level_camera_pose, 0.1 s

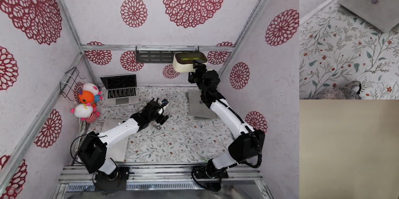R 268 452 637, -20 -8 98, -4 100 8, 72. L 92 678 463, 57 52 63, 66 16 -73, 92. Camera 892, 1 77 64, 100 -1 0
R567613409480492598496600508072 L523670366557552563566516427092

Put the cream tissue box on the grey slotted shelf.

R566613421488499599499600501031 L516675361540565565545548425093
